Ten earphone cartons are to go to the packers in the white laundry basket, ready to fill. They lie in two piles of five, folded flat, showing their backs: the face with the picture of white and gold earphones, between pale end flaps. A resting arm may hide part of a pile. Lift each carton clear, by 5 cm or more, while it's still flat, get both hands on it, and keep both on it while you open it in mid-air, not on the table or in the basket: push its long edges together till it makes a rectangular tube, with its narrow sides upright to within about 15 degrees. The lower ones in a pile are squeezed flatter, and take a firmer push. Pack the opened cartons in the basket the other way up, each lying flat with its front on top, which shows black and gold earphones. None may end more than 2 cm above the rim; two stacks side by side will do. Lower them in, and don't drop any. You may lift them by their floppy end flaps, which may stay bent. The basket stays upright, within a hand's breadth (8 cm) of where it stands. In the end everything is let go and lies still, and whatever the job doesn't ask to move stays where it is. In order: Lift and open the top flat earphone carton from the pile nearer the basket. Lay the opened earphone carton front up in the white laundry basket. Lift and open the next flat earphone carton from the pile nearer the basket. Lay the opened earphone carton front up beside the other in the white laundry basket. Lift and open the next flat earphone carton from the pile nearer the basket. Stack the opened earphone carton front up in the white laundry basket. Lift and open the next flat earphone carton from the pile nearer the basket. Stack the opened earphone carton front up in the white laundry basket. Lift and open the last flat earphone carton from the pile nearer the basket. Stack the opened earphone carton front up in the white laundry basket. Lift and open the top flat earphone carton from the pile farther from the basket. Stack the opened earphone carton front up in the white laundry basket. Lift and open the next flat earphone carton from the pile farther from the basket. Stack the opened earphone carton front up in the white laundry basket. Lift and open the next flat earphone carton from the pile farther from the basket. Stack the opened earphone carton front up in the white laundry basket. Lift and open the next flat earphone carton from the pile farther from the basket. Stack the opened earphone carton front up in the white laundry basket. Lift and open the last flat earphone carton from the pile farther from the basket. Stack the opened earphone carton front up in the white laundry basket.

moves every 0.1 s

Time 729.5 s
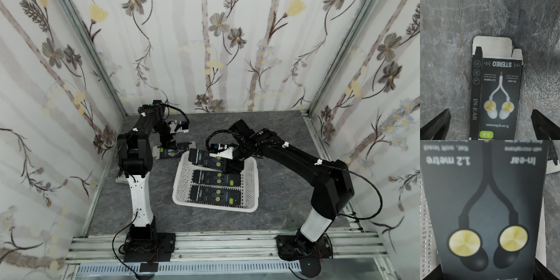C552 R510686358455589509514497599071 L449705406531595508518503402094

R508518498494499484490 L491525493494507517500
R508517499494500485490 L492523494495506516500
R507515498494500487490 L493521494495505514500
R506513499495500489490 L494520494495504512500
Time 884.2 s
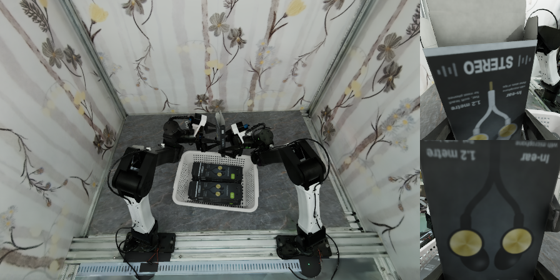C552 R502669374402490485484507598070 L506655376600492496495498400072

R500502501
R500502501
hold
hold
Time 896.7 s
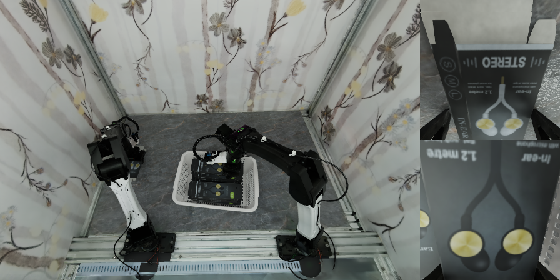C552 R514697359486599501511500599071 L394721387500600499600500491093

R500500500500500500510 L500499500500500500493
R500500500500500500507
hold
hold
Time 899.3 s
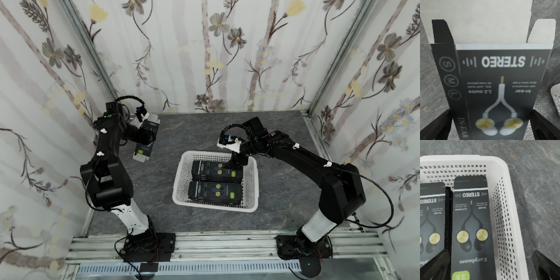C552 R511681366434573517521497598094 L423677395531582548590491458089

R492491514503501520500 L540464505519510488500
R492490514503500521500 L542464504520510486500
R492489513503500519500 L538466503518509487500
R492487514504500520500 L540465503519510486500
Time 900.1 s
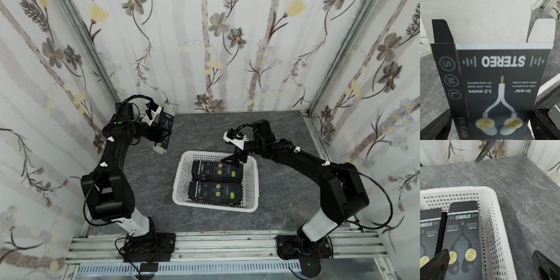C552 R509678372415548521524501597094 L445666396556560558578485439089

R496493511502498517500 L538469497517511486500
R496495512501497517500 L541467496518512485500
R496498512501497517500 L542466496519513484500
R497502511500497515500 L537470494517512485500
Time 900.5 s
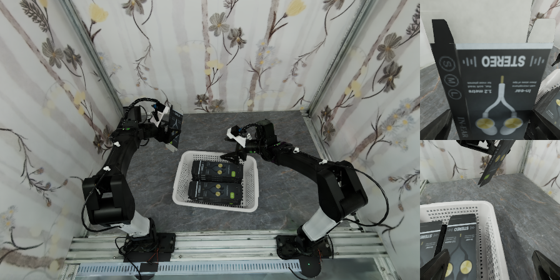C552 R509675374408535521523503597094 L457662395568546556569483430089

R499502510500497515500 L539469493517513485500
R499499510500496516500 L540467492518514484500
R500499509501496513500 L534470491517512486500
R500500509501495513500 L536470489517514485500
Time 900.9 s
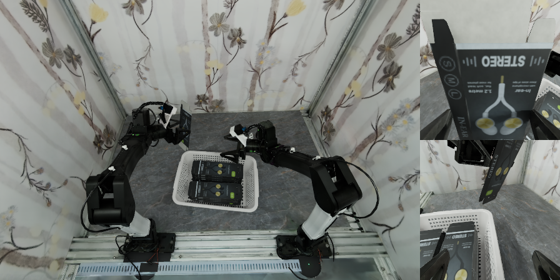C552 R508674377404523518520506598094 L468660393579532552559481422089

R501499508501495514500 L537470487518515485500
R502500508500494515500 L541471485518516484500
R504501507500493515500 L541475484518517484500
R505498506501492514500 L536479486516517485500
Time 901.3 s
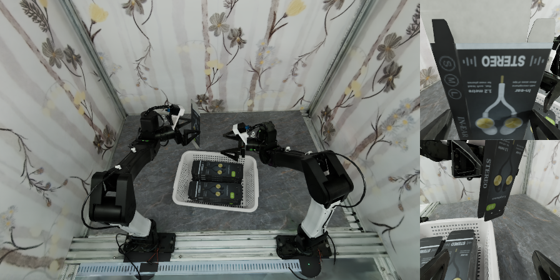C552 R508673379401510514515509599094 L480656390589516543545483412089

R505496505502492513500 L532483486515516487500
R505496503502492512500 L528484485514515488500
R505496503503492510500 L525484483513514489500
R505495503503493509500 L521486483512513490500
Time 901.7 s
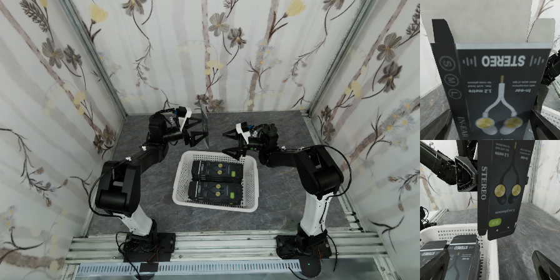C552 R509673380400500506506510599094 L490656389595503531531486406089

R505494504504494507500 L519489483511513492500
R505494505504495506500 L516491483510512493500
R505497505504495505500 L514493484509512494500
R505501505502497503500 L508492487508509495500
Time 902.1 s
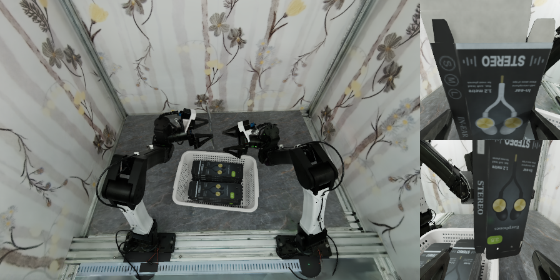C552 R509670380400494500500507600094 L496656386598497520520489403089

R505503505502498503500 L507492487508508496500
R505504505501498502500 L507491488508508496500
R505505506 L506491489508507497500
R505506507501499501500 L506492490507507497500
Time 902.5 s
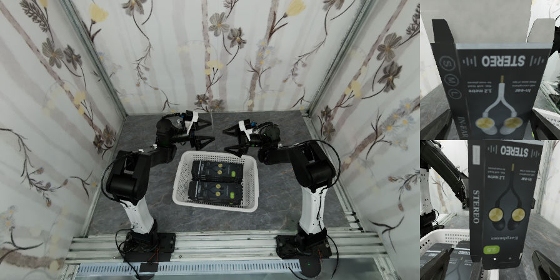C552 R509668380400492497496506600094 L498657384599494513513491401089

R505506507 L505491490508507497500
R505507507501500501500 L504490491508506498500
R505508508501499501500 L504492491507507498500
R505508509 L504493490507508499500
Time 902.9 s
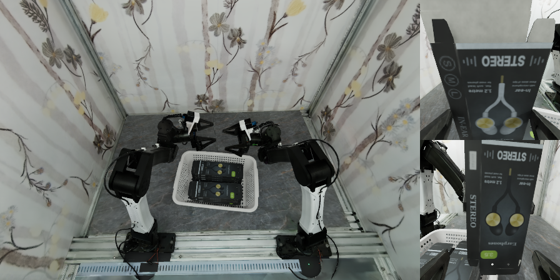C552 R510668380401491495494504600094 L500657383599493508507493400089

R504509508 L503493492506507499500
R504509506 L501493493505505499500
R504509506 L500492494505503498500
R504510507 L499492495505502498500
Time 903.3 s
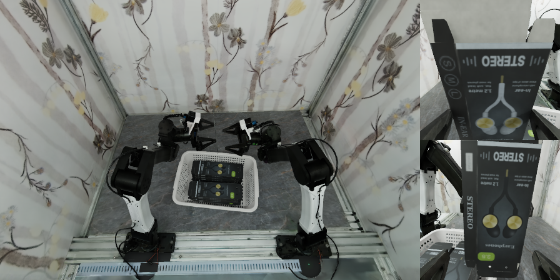C552 R510667381401491494494503600094 L500657382600493503503495400089

R504510507 L499493495504501499500
R503509506 L499493496504501499500
R502505503 L499493496504500499500
L499493497503500499500
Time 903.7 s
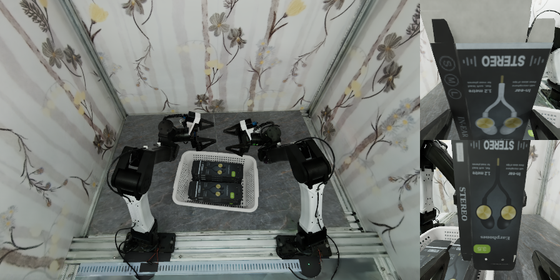C552 R511670382401491495494504600094 L500657382600492502502497400089

L499495497
L499496498
L500497498
L500497498
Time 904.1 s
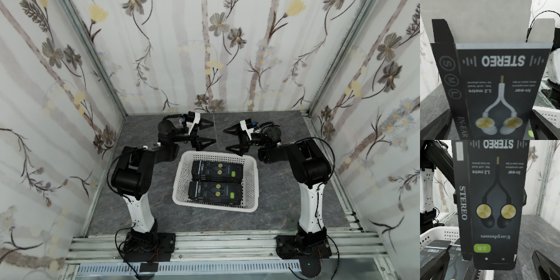C552 R511670382401491495494503600094 L500656381600492502502498400089

L500498498
hold
hold
L500503500
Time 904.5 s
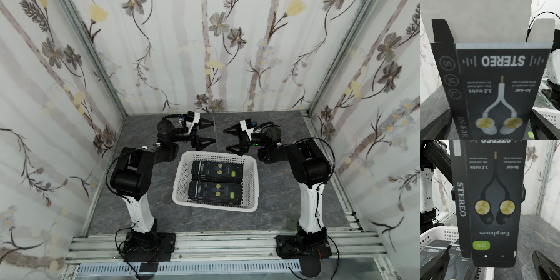C552 R511670382401491495494503600094 L500655381600492502502499400089

L500503501
L500503501
L500503501
L500503501
R496500498499499500500 L503503499499501500500
R493500495498498500500 L505502497
R491500494497497500500 L506502496
R492501495497497500500 L504502497499501500500
R491501493497497500500 L503501499
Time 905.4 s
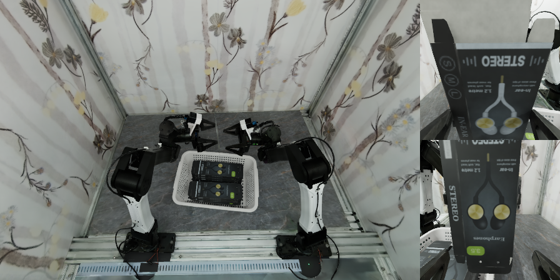C552 R511670382401491495494506600094 L502656379600492500500498400089

R489500491496496500500 L503500499500501500500
R487499489496496500500 L504500498
R489499490497496500500 L504499498
R491500491498497500500 L503500499
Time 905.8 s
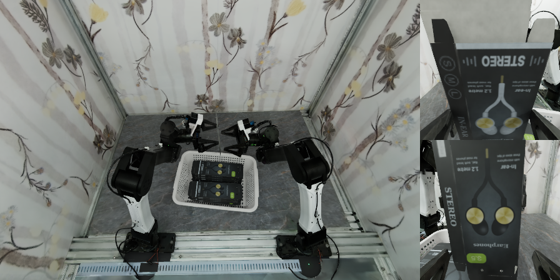C552 R509670381401491492491509599094 L503656379600492499499497400089

R492500493 L502499500
R494500494
R494500494
R494500495
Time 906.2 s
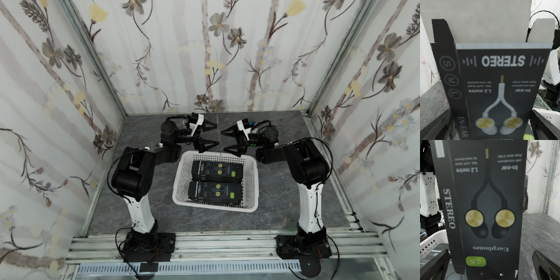C552 R508670380401491492491510599094 L503656378600492499498497400089

R495499495 L500498501
R495499495 L500498501
R496500495 L500498500
R497500497
hold
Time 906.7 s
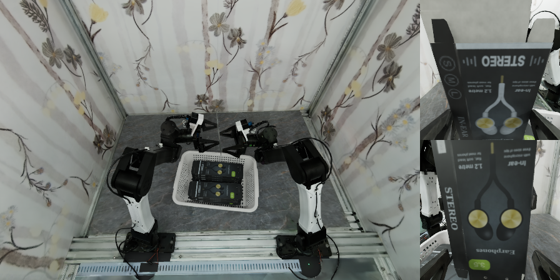C552 R507670379401491490490510599094 L503655379600492499499497400089

hold
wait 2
R498500497500499500500
R495500495
R494500494500498500500
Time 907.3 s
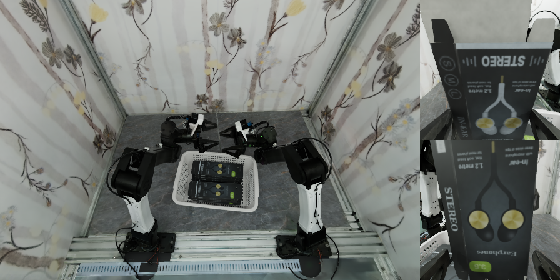C552 R506670378401491490489510599094 L503655378600492499499498400089

R494500493 L501500499500501500500
R494500494500498500500 L502500499
R496500495 L502500499
R496499495501498500500 L503500498500502500500
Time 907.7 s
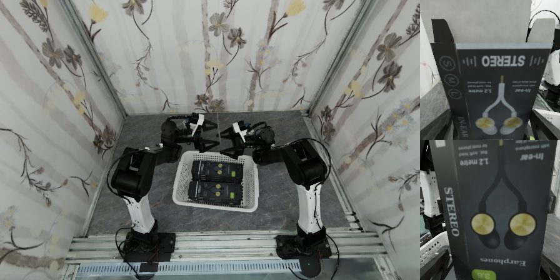C552 R504670377401491488487510599094 L504655378600492499499498400089

R496499496 L503500497
R498499497499498500500 L503500498
R499499497497499500500 L502500499
hold
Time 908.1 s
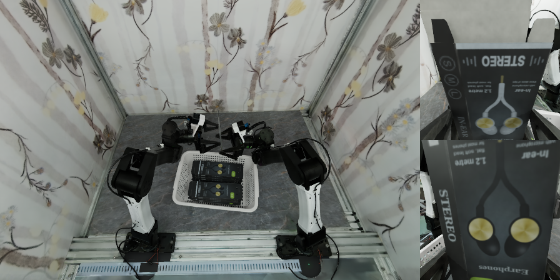C552 R503670376401490487486512598094 L505655377600492498498498400089

hold
hold
hold
R500500499500499500468 L500500500
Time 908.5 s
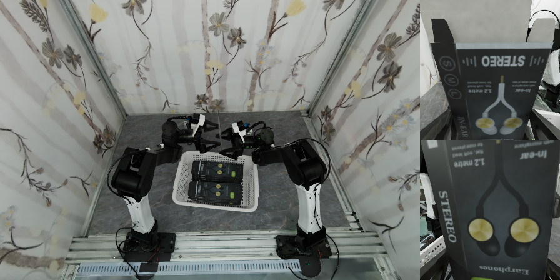C552 R503670376401490487486513598092 L505655377600492498497498400089

R500500500500499500468
R498500498500499500473 L501500500500501500481
R497500497500498500473 L502500499500501500481
R497501497503499500473 L502500499501501500482
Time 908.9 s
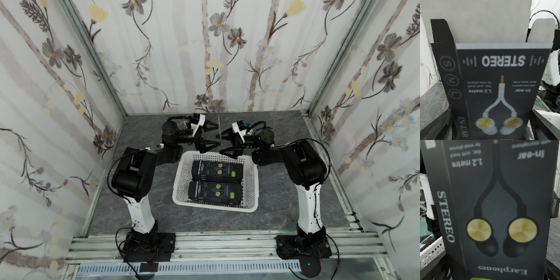C552 R503670376401490487486513598090 L505655377600492498497497400089

R498501497507499500490 L502500499
R498501497507499500490 L502501499
R497501497506499500490 L502501499
R498501497505499500490
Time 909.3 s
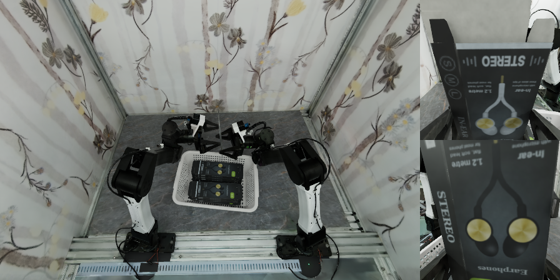C552 R503670376401490487486512598090 L505655377600492497497499400089

R498501497504499500490
R498501497504499500490
R498501497504499500490
R498501497504499500490
R498501497503499500490
